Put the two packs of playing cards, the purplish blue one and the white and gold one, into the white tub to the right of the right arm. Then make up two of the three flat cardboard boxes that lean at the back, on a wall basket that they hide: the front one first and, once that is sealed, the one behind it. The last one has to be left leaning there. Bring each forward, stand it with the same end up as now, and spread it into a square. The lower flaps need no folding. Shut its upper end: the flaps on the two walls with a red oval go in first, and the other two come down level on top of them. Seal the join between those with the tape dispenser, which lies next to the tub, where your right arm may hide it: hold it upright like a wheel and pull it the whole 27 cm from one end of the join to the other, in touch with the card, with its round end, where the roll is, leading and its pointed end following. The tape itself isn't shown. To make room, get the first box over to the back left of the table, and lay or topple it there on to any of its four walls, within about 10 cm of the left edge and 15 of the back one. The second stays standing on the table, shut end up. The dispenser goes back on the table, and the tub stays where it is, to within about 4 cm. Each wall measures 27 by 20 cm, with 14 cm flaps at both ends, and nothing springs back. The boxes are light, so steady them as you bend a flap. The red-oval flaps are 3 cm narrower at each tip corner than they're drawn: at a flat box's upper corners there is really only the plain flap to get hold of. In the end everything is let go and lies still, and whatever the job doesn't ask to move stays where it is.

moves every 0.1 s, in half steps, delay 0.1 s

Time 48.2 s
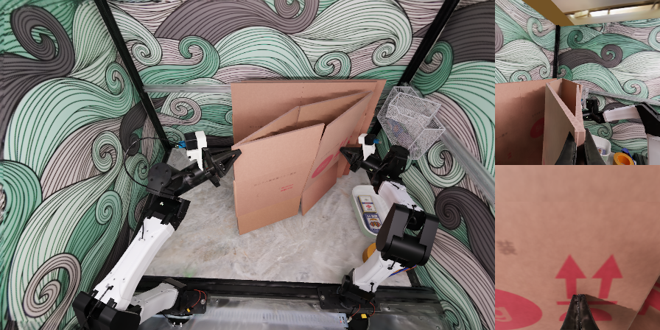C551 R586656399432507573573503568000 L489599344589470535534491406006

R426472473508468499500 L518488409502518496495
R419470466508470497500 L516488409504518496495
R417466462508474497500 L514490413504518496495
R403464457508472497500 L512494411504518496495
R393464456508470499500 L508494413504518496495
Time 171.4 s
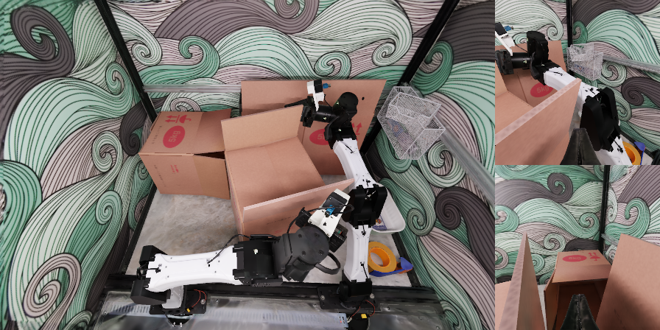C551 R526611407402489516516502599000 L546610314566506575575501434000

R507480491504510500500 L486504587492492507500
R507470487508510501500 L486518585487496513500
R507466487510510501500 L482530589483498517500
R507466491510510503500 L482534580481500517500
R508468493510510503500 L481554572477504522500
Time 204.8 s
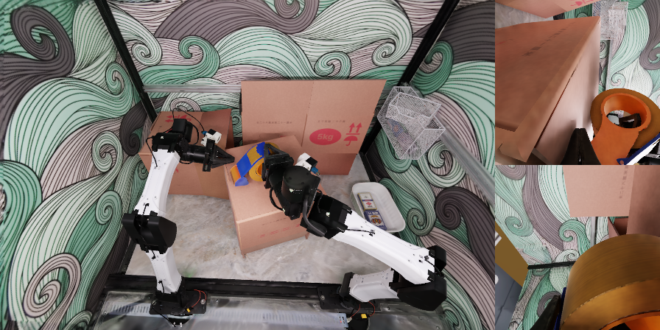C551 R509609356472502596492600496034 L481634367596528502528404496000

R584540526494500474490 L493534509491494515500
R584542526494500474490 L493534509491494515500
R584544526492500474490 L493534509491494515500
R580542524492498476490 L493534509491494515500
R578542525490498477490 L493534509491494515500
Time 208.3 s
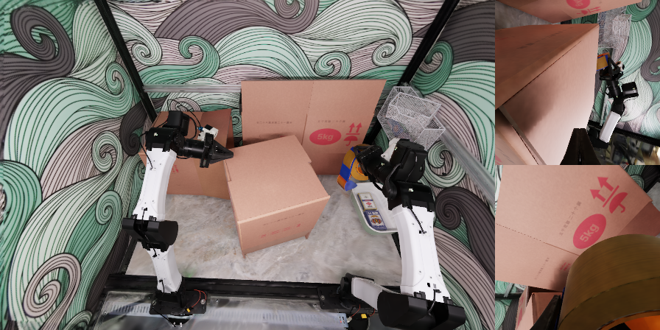C551 R587633373489539591554580472034 L481628367594534508534406504000

R505496488504494476490
R505496488504494478490
R503494490505494480490
R501488492507494485490
R499482492509494489490
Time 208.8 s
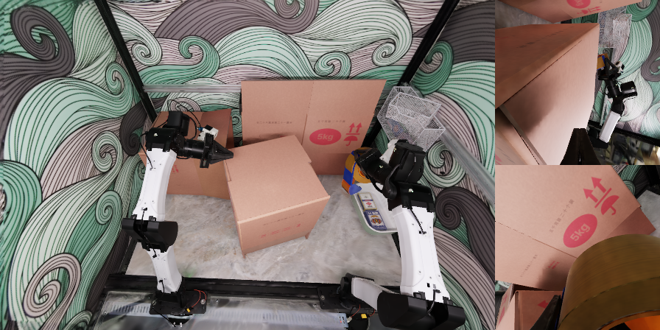C551 R588636372492543590562573470034 L481628366594534508534406504000

R498480494509494491490
R498478494509494491490
R500478494510496493490
R500478496510496495490
R498482498508498497490
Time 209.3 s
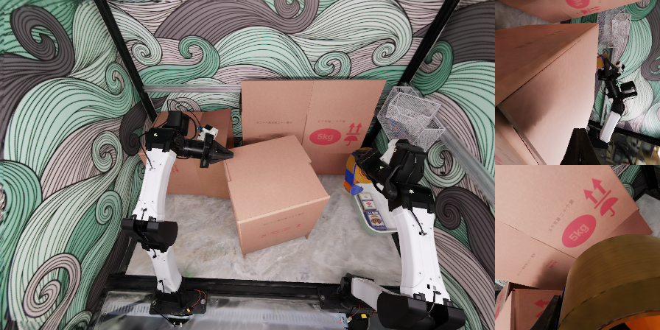C551 R588635371493543590564571471034 L481628366594534508534406503000

R496488502506496498490
R496494506
R496496504
R496498504
hold
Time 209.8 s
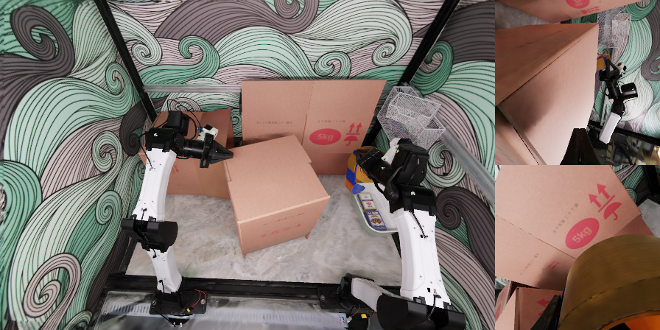C551 R588634370492540591566571474034 L481628366594534508534406503000

hold
hold
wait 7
R508520493493498486490 L492500497514500505514
R515538487486496471490 L483500493529502510509
R521554478481492457490 L477496490543502513513
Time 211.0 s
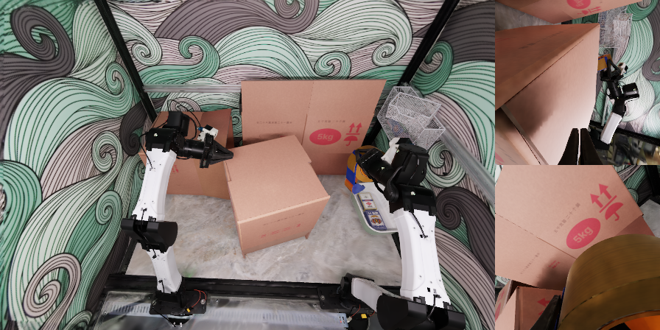C551 R588634370492540591568569475034 L480629366593535508535407501007

R524562472476490452490 L473490488553502514506
R528566466472490448490 L471490488557502514513
R527562462472488446490 L468490494559502514509
R525560458472486446490 L468492500559502514513
R525562454470484446490 L468494502559502516509
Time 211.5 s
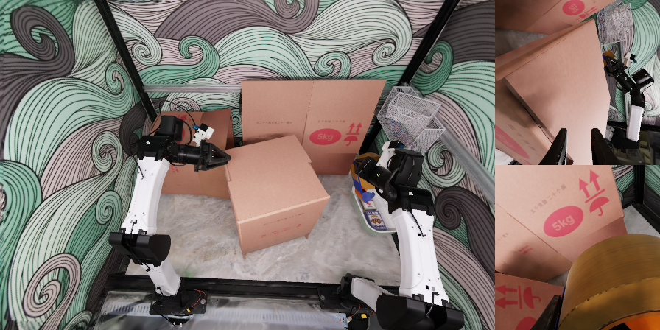C551 R591644368497552585586546475034 L477628362590539516542413475026

R525560450470482446490 L468494502559502516513
R524554446470480446490 L468492500559502516509
R524552444468480448490 L468490500559502516513
R524550442468478448490 L470490502559502516509
R524552440466476450490 L470490502559502516513
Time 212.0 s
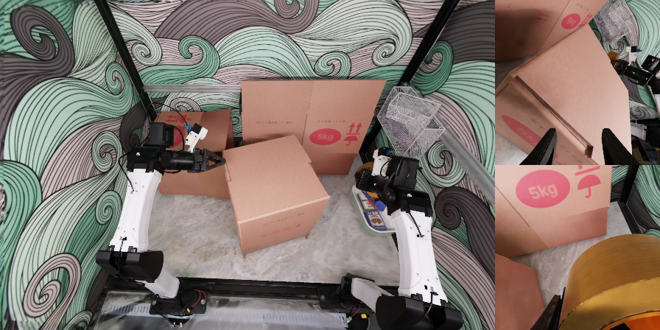C551 R594654362504564576597515483034 L472628359587540527549429448046

R522552438465476452490 L470490502559502516509
R522552436463474455490 L468488502559502516513
R519550434463472455490 L468486502559502516509
R521550430461470457490 L470486504561502516513
R523550426459470459490 L470488502559504516509
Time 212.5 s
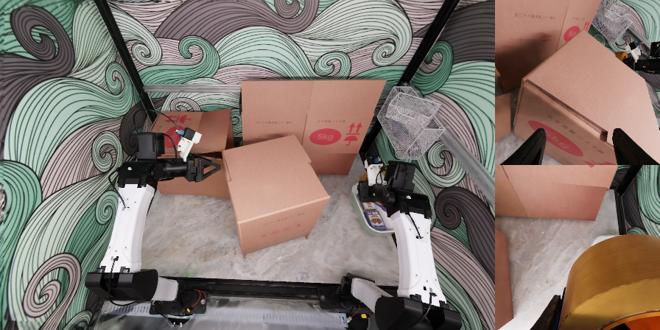C551 R597662355510575566599487500034 L467628357585537538552454428067

R528552418457470461490 L470486502559504516513
R532556410453470463490 L470484502559504516509
R533558399450470470490 L474484500559504516513
R532556393448470474490 L476484498557504514509
R522544410457476481490 L482482499547504511505
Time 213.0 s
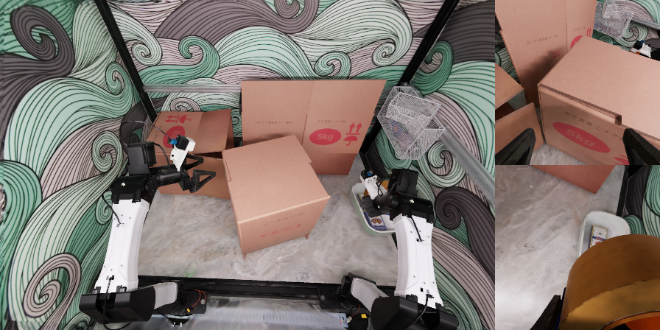C551 R603671344516584552593470521034 L461629355582532548555484418088

R515544405457474485490 L488482503532504506500
R511544399455472489490 L494482506520504503500
R507540405457476493490 L496488506510504499500
R501542398456474497490 L496492504506504500500
R494542392452470499490 L498492504
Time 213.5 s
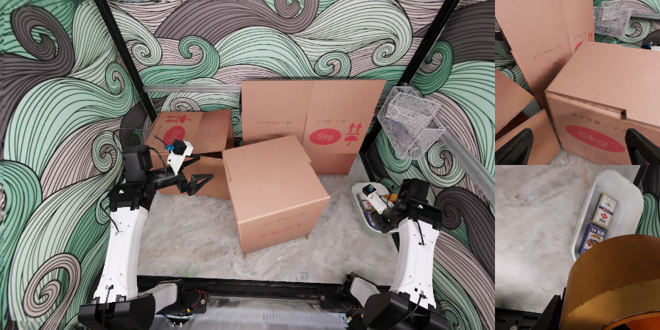C551 R609677331519591537586467539034 L460627355581527552554500416090

R491538402458474503490 L498494504
R482536395456470507490 L500494506
R476538389455466511490 L498496506
R473532402459472513490 L498494504
R463536396457468517490 L500492500
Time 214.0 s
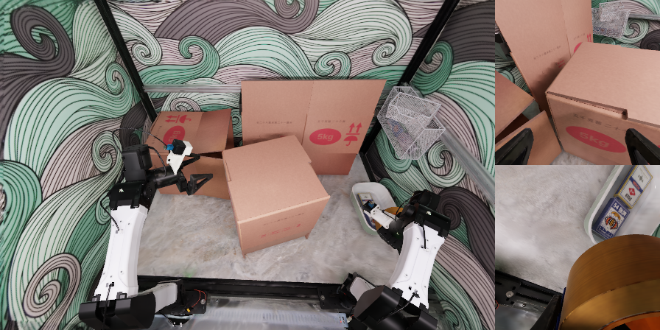C551 R612683318516596523578474557034 L460627355582527551553500415090

R458538393457464521490 L500492498
R457534401461470521490
R456540413465474521490
R457544427469476520490
R462556439473484520490
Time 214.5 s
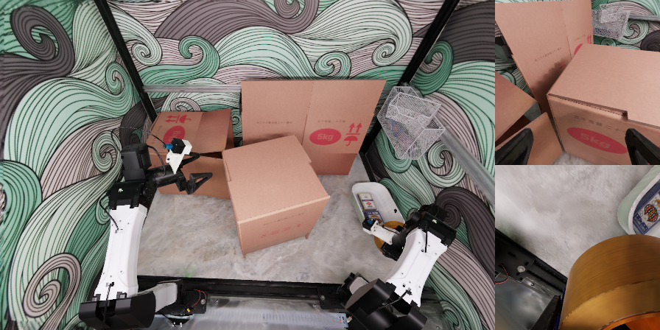C551 R611689307509599510569486571034 L459626356582526551553501415090

R470560450477490516490
R477564462483494513490
R482566469487496511490
R484570471489498509490
R484566475489498509490
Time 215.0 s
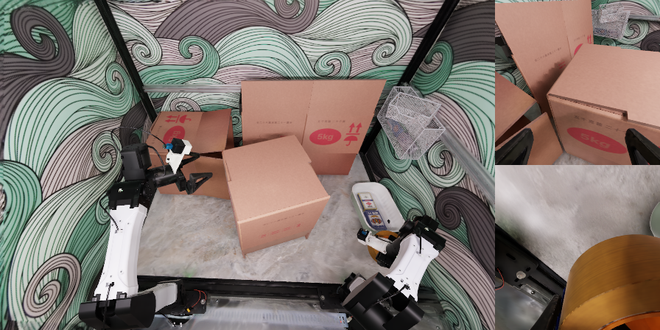C551 R610702303505600506565492576034 L459626356582526551553501415090

R484560475489500509490
R484538477489500509490
R482534475487500511490
R478530473487500511490
R474534470485502513490
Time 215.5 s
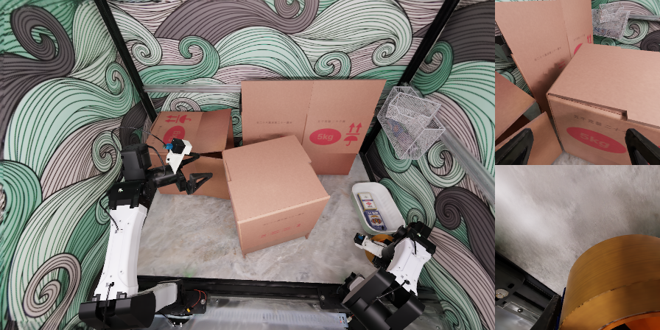C551 R612711304507599507564490576034 L459626355582526551553501415090

R472530468485502515490
R472526468485502515490
R472524468485502515490
R470524470485502515490
R468526468485502515490
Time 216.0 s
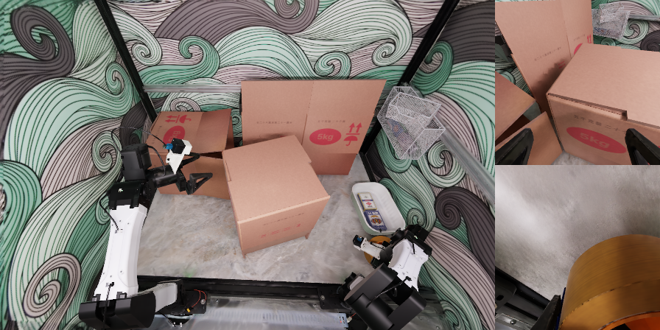C551 R613716304508599507564489576034 L459626355582526551553501415090

R468522468483502515490
R466516466483502515490
R468510468483502515490
R466508466483502515490
R465508464483502517490
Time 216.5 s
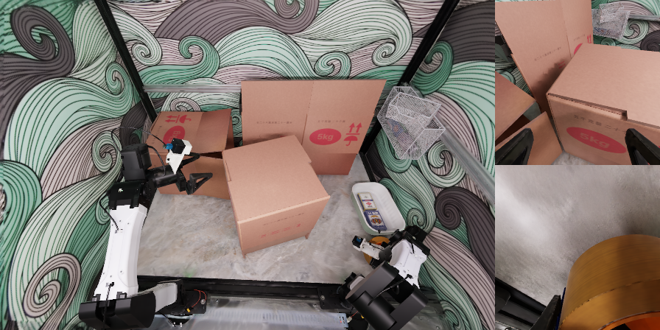C551 R613718304508599507564489576034 L459626355582526551553501415090

R463508463483502517490
R466506466485502515490
R468504470487502515490
R472502476489500513490
R479500483493500509490
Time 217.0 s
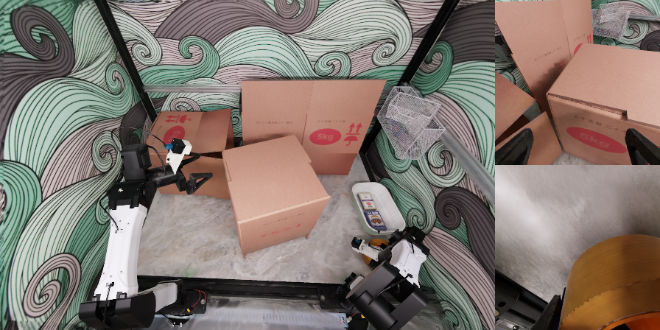C551 R611719302505600504565494576034 L459626355582526551553501415090

R485500489494500506490
R492500495
hold
hold
hold
